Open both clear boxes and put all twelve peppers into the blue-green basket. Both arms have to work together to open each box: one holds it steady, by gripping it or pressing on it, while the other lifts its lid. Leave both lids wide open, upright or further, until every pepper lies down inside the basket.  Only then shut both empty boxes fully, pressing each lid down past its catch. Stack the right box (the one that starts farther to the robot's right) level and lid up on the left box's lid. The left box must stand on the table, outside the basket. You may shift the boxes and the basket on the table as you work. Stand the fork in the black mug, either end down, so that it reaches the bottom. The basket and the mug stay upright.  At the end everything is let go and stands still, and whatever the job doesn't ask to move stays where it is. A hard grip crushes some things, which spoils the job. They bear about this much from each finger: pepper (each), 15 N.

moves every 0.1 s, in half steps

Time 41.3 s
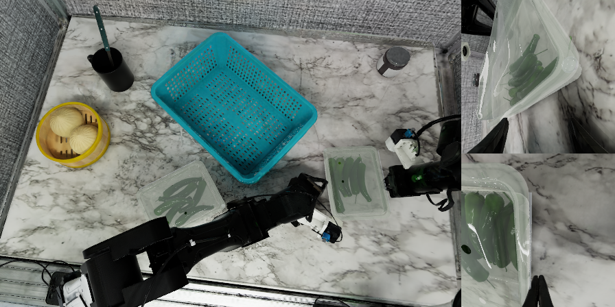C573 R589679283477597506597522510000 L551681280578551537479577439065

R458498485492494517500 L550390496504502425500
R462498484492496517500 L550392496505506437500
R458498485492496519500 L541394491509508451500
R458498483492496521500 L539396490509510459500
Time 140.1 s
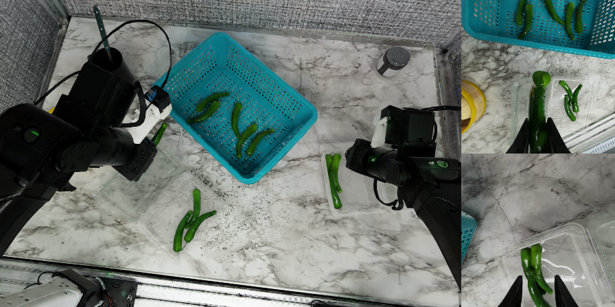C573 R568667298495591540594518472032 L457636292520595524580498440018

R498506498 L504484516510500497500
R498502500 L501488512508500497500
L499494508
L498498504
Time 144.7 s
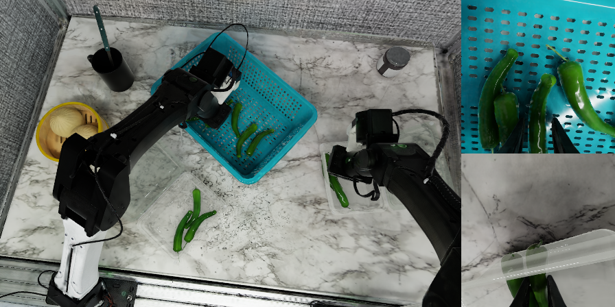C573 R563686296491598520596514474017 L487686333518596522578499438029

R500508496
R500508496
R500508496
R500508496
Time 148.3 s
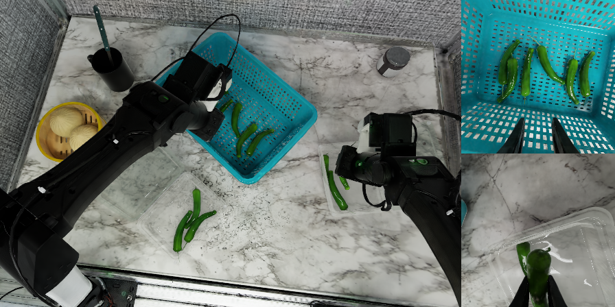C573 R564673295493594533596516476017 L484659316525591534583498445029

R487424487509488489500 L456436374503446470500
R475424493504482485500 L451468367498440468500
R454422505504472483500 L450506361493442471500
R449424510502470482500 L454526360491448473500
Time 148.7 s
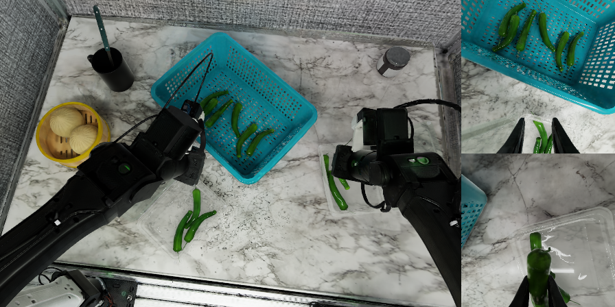C573 R560667294495594532598511484017 L477655294526589537592488463029

R445430514500470482500 L459540364494462479500
R441442517498470482500 L459546366496476480500
R445448516500474484500 L460546378498492484500
R450446518503476488500 L461544388500502486500
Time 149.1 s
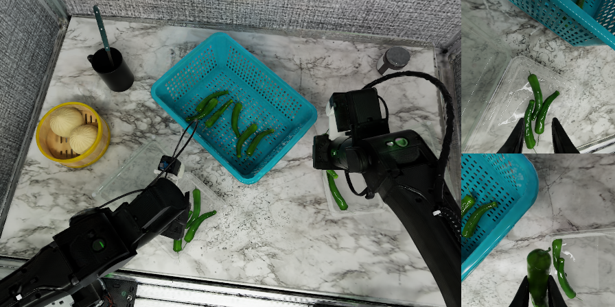C573 R547658298496595531600503503017 L469664267530589535594479472029

R462448516507484491500 L471534419503506488500
R472450517509488495500 L479528440505508489500
R487462510508494497500 L487514473505502493500
R499470506506496497500 L495508491
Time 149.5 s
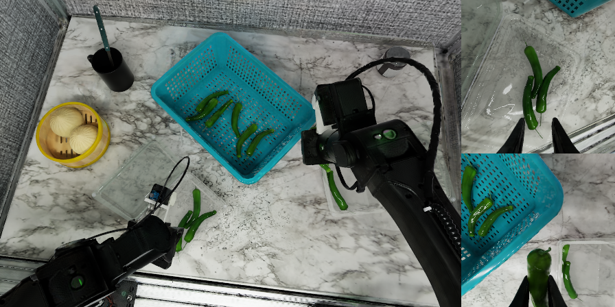C573 R542654300496594533600501509017 L466668256535587534591476467029

R503476506 L496502504
R503476506 L496504504
R503476506 L496504504
R501474508506500499500 L496504504
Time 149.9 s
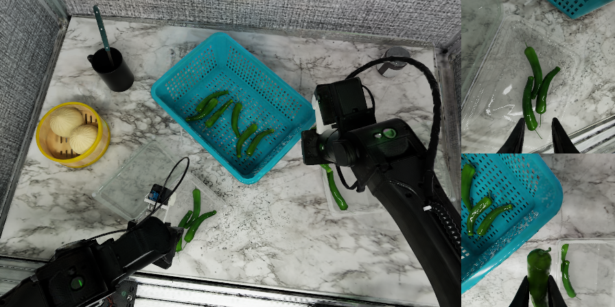C573 R542654300497594533600500510017 L466668257535587535592476468029

R501478506506500501500 L496502502
R500482504
R502492500
R502492500
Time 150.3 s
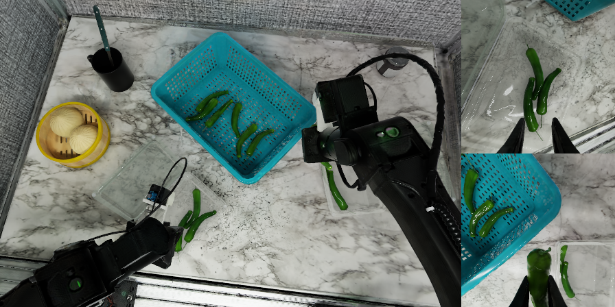C573 R542652301497594534599500510017 L465668257536586536592476468029

R502492500
R502492500
R502492500
R502492500
R502494500
hold
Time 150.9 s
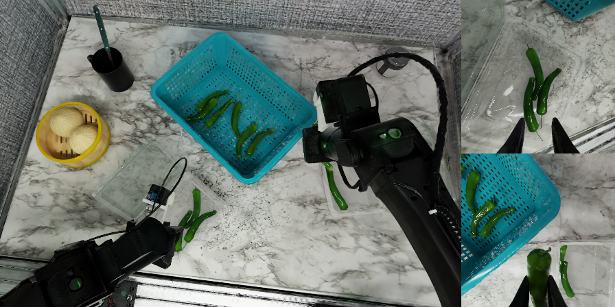C573 R542651301496594535599500510017 L465668257535586536592476468029

hold
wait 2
R484496498500520504500 L499514494492492501495
R470490497501540508500 L497528488484484502495
R439494511499558512500 L497546490481486512495
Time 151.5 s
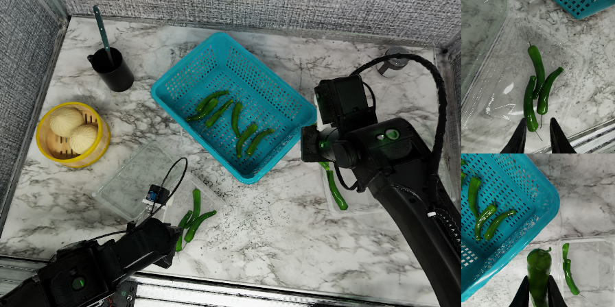C573 R539649301497593536600502501017 L465670256533588534593476473024

R414504524500568514500 L497558492480490522500
R408542538493578513500 L499556494481496526500
R416576540489584509500 L504548496483498524500
R426606538486582504500 L508530501488500517500
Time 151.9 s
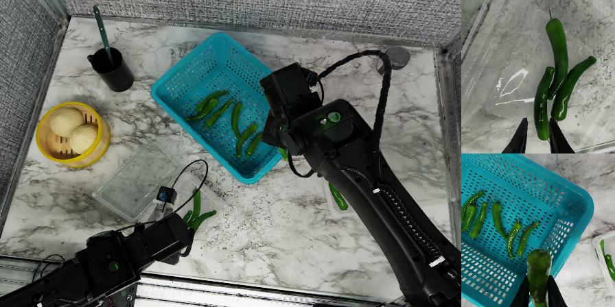C573 R522652308501593536595510471017 L463681255518595525597488477023

R430618538488578499500 L512520503491500513500
R441618529489562493500 L512516503493500511500
R452616519491548491500 L508516501491500511500
R477602507490532487500 L506516499491500511500
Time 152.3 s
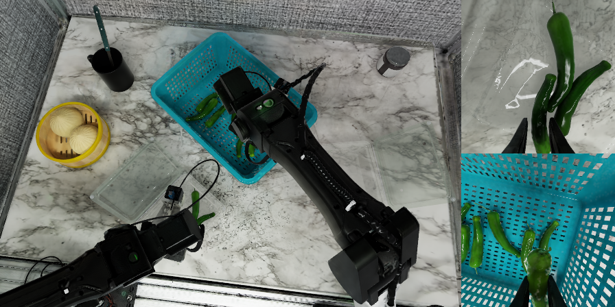C573 R511668313510595530584508447017 L464685255511597521597494478023

R496588500488522485500 L506516499493500511500
R508576499488514485500 L506516499493500511500
R512572497488510485500 L504516500491500511500
R513560494490508487500 L504508500495500507500
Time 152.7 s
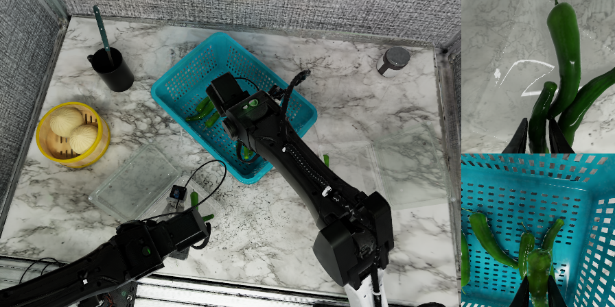C573 R510676314514596526581504442017 L464687255506598519597498478023

R513546494493506489500 L504504500496500504500
R511534495495506489512 L500502498496500504495
R511530495495504491512 L500502498496500504495
R511530495495504489507 L500502498496500504495
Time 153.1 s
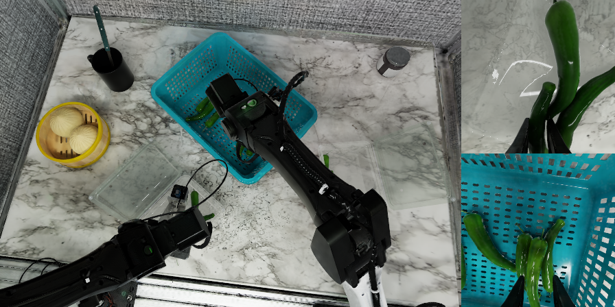C573 R510677314515596525581503441028 L464688255506598519597498478018

R513532492495504489500 L500502498496500504495
R511530493495504491500
R507520493497502494500 L498502496
R503510494 L498502496
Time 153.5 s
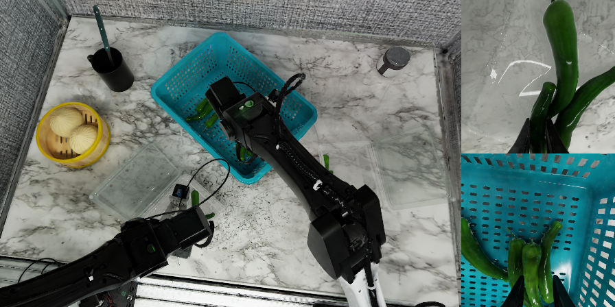C573 R511680314519595524580499440028 L465688256506598518597499478015

R501506494 L498502496
R501506494 L498502496
R500504496 L498502496
hold
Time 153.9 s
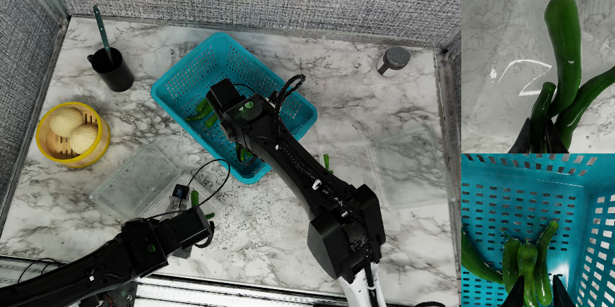C573 R512681313520595523580498439028 L465688255505598518597499478015

R496498500
R496496500
R498496502
R498496502
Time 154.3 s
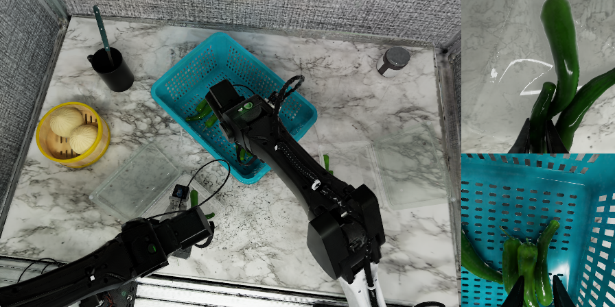C573 R512682313520595523580498440028 L465688255504598518598500478015

R498494502
R498494502
R500494500
R500494502
R500496502
R498496500
R500496500
R500496500
R500496500
R500496500
R500496500
R500496500
R500496500
R500496500
R500496500
R500496500
R500496500
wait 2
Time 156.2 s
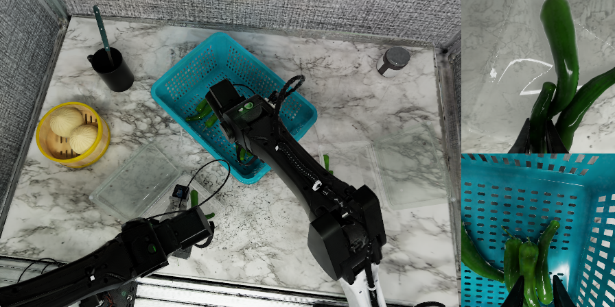C573 R511681313519595523580499440028 L465688255505598517597499478015

hold
hold
hold
R490476501502490504500 L500486500503500494500
R482450502507482507500 L500474500507500487500
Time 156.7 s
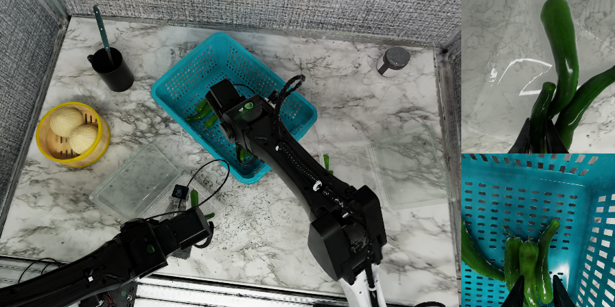C573 R511680313518595524580499441028 L465687255506598518597498478015

R483402488511458513500 L500454502511500477500
R487368473516438518500 L500442504517498470500
R526356459518424516500 L492438499517506472500
R560358459522416514500 L483440496518512478500
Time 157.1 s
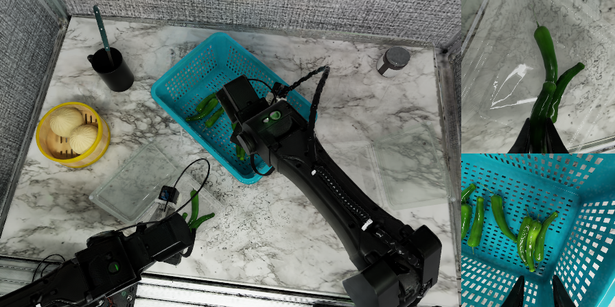C573 R513660306502594533593510465028 L465677255523593527596483476015

R596396455525416505500 L477440507516520496500
R618428455526416499500 L472440519515528512500
R615466447529414493500 L484430558511526527500
R602484444533412488500 L500410593510524531500
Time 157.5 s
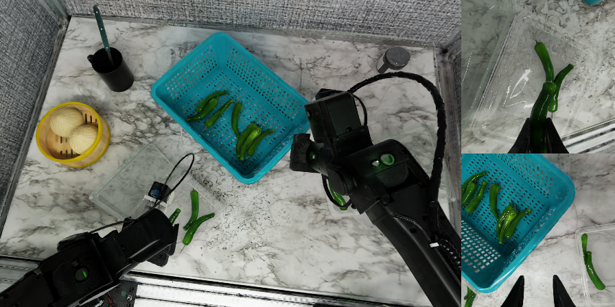C573 R537648294489590541599512499028 L462666259524592531593487466015

R594514443532418484500 L513412619505516530500
R588532444532424482500 L512426625503512526500
R581566447518442484500 L504446612502506520500
R573590452507456487500 L503456602504502514500
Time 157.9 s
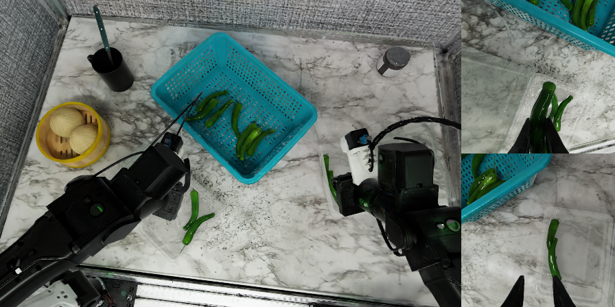C573 R555656280484588545596504526028 L465654279515594532594497465015

R546586477495470492500 L503470578503500510500
R524574497490478497500 L501478564503498506500
R502536516496482500500 L500486540
R494520519500488502500 L499492524
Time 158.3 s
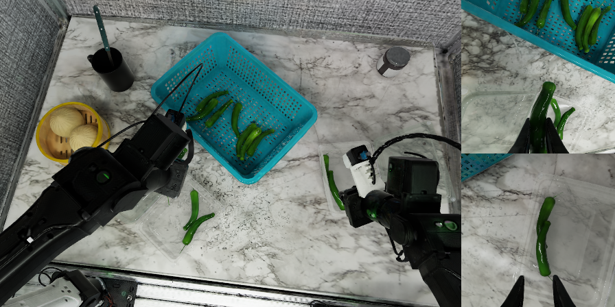C573 R561666276484591538594502534028 L466652287512594533594499466015

R492508515502492504500 L500496516
R493506513500494504500 L500496514
R493508511500494504500 L500496516
R493508511500496504500 L500494516
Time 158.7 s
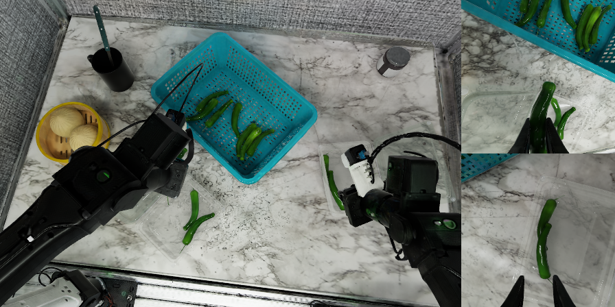C573 R561666277483591539593502536028 L466652287512594532594500466015

R495506509 L500496516
R497504506 L499496512
L501498506
hold
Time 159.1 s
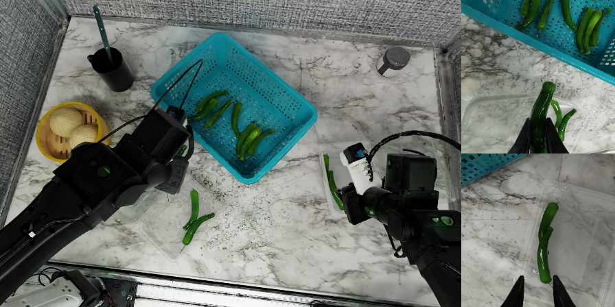C573 R560667278481590539593503537028 L466651289512594533594500466015

hold
hold
hold
hold
R515502506498498498495 L510492519502516500500
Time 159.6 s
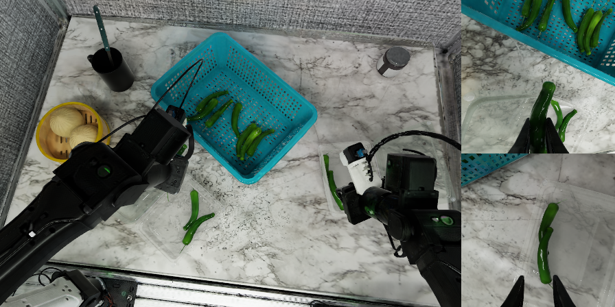C573 R560667278481590539593503537027 L466651289511594533594501465015

R526504515497496494495 L520482536502530500500
R524502513499496494500 L537472580504536498500
R510490513504496496500 L550468609506538495500
R502480514506496497500 L555484631506536495500
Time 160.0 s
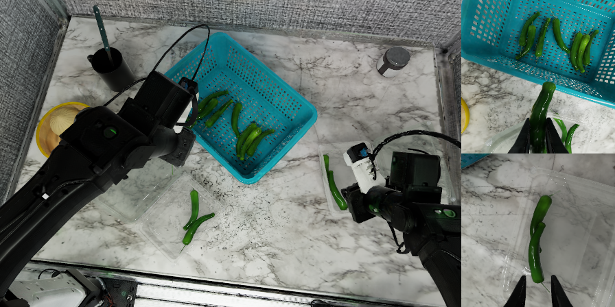C573 R564670278483592536593503537024 L471646305516592536589502454015

R500480514506498499500 L554500637504534496500
R497500512498498498500 L543530636502530498500
R495522509488498499500 L537550635500526498500
R492546503478496500500 L523584620494520501500
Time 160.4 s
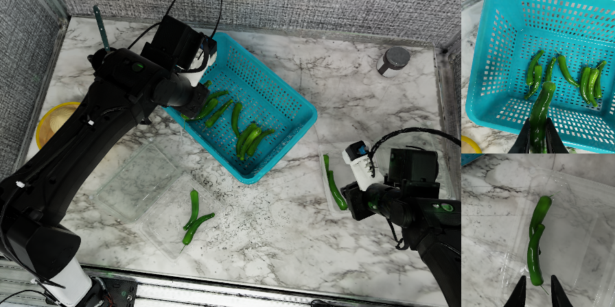C573 R564671279483592534593504537024 L476649327519591536584504446015

R490560499474496501500 L514604611490514501500
R488550499478494500500 L505616580486510502500
R488538501482494500500 L498616559484506502500
R489526505488496499500 L499596528484504502500
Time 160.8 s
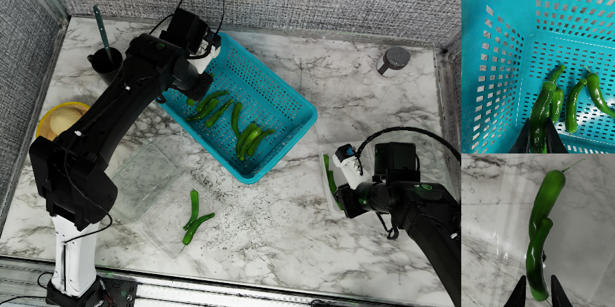C573 R563682278482597518592511537024 L476670345516594530582504443015

R491524505488496499500 L506576517486504500500
R490524501488496499500 L510560503488504499500
R492524501488496499500 L512554497488504497500
R492514501494498499500 L507538491490504497500
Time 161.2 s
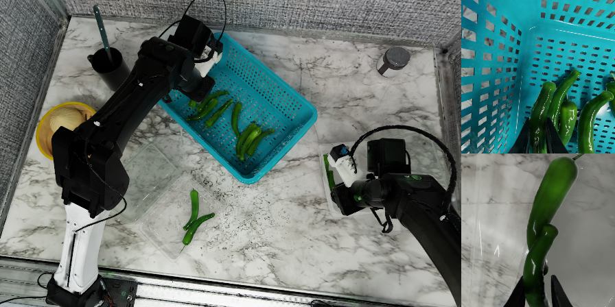C573 R563687278481597512592513537024 L476680347514596526581503442015

R492504503 L509524491492502497500
R494498505500498500495 L507512493493502495512
R494498503500498500495 L507508493495502494512
R494498503498498500495 L507510491493502495507
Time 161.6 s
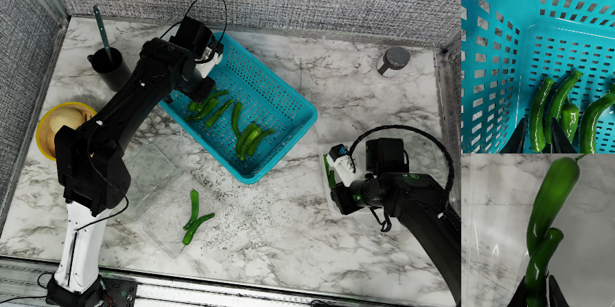C573 R562687278481597512592513537020 L476680347515596525581503442026

R494498501498498500495 L507512491493502495500
R496498500498498500495 L505512491494502497500
R498498498 L503510494
R498500496 L499508494
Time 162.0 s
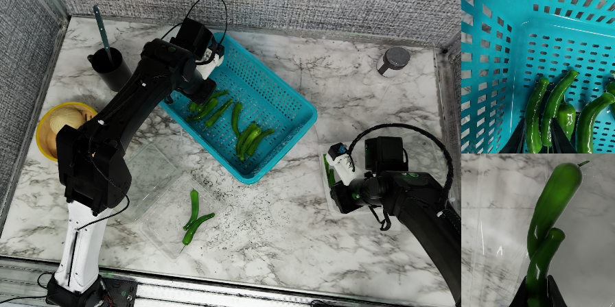C573 R562687279481597513592513538017 L477682346517596523581500441026

R497500494498500500509
R499500494
hold
hold
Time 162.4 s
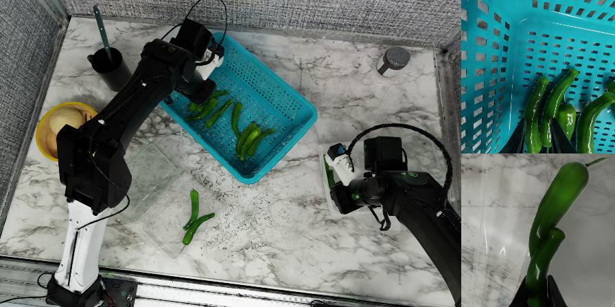C573 R562687278481597512591513538017 L477682346517596522581499441026

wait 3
R502484502506502499500 L496470500506492497500
R504468504512502499500 L494444503509486495500
R509440505524504499500 L502402478513472490500
R513418507534506498500 L512352460521460486500
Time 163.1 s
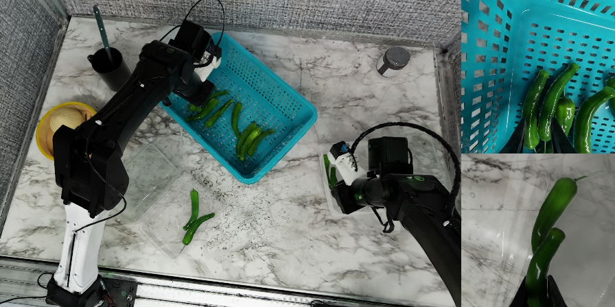C573 R562681280481596519591510539017 L475680343516596522585498447026

R516420498532510498500 L523332421520450482507
R515430492524512497500 L539336395522444479507
R504450496508516495500 L537376363514440478500
R490464501495518494500 L528414350507434477500
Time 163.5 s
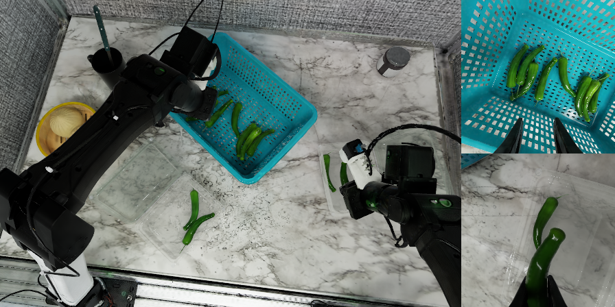C573 R562670279483594531593505537017 L480658323517593531594494467033

R473456527491520493500 L505452346504430477500
R458444553491520491500 L491470348504430477500
R444438573495518492500 L481494347504436481500
R436438580497516492500 L477510352504442483500
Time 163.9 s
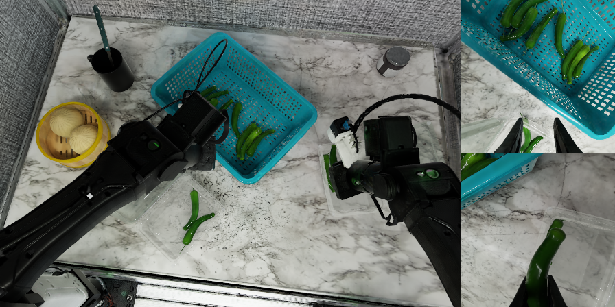C573 R553660288486595529594503533017 L479656294514594532599487493033

R440446573501514494500 L477536366501458494500
R447452566506512495500 L476556378498472502500
R463466546506510495500 L487556417499484508500
R474474537506508495500 L494550444499492510500
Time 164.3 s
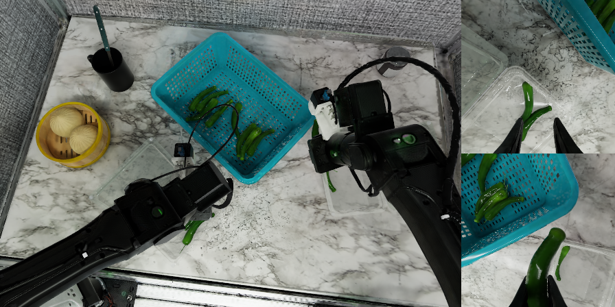C573 R542653298487594531595502532017 L476666273508596528600491502033

R489484523504506496500 L500522482505492506500
R498492516504506498500 L500508498508492503500
R505498511504506498500 L496504504508494503500
R505498511504506498500 L494504505506496503500
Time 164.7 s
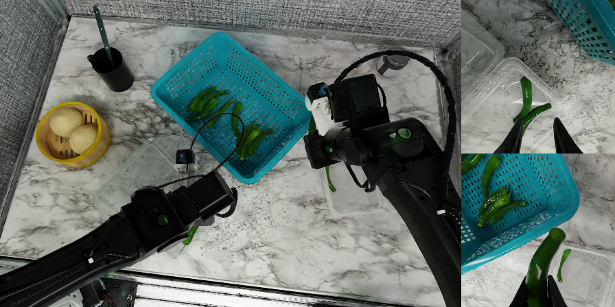C573 R541651300487594532595502532017 L477667271508596528600491504033

R505498511504506498500 L492504503506496503500
R505498511504504498500 L492504503506496503500
R503498512 L494502503504498504500
R501498510
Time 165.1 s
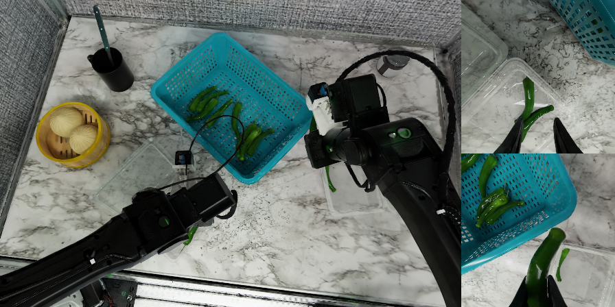C573 R541651300488594532595501531017 L476668271506595530600492505033

R501498510
R499496508
R499496506
R498498504
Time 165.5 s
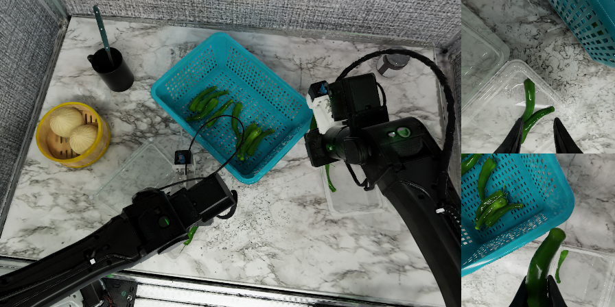C573 R542651301489594533595501530017 L476668272505595531600493505033

hold
hold
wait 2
R489502507494524503500 L504510498498500502495
R477504515491546505500 L506522497495498507495
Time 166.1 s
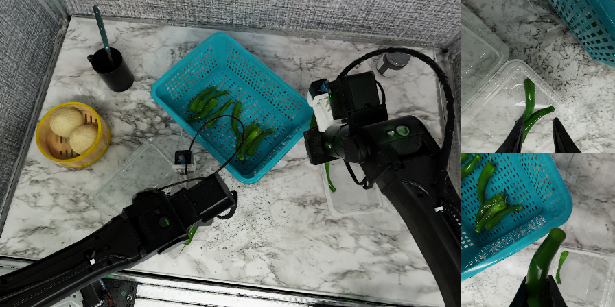C573 R541651303490594534597501525017 L476668271505595531600493505030

R449508528489562507500 L502536498491498511495
R427514532489570507500 L498546500489498513495
R419522533491576507500 L498542502491498513495
R421528529491582507500 L496540502491498513500
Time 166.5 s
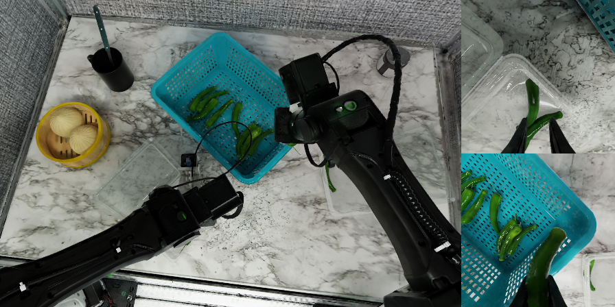C573 R526652311495594534600506496017 L475676271497597526600502505023

R432538520492586505500 L496538502491496513500
R437544515494590505500 L496532504493496511500
R440558505496582500500 L498526504495496509500
R440568501498576498500 L499520506495496507500
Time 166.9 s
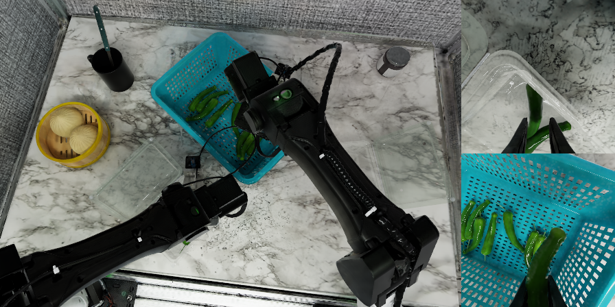C573 R511659316504594533591511460017 L475681270491597522600508505023

R451582491495558492500 L499518506495498507500
R464590486490542487500 L499518506495498507500
R492584485488528483500 L496520504495498507500
R511574487488518483500 L496520502495498507500
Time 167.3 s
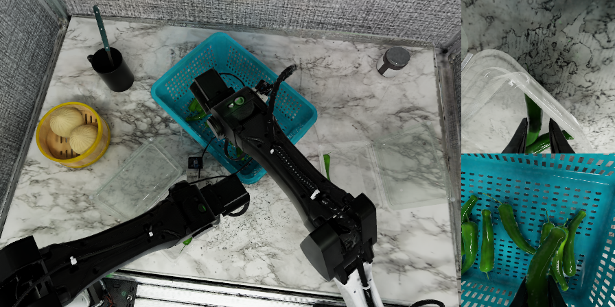C573 R502673316511595528582507443017 L475684270488597520599511505023

R523560489488512483500 L496520502495498507500
R523552491488506485500 L496520502495498507500
R521536492490504487500 L498512504496498504500
R523522489492502487500 L500506504
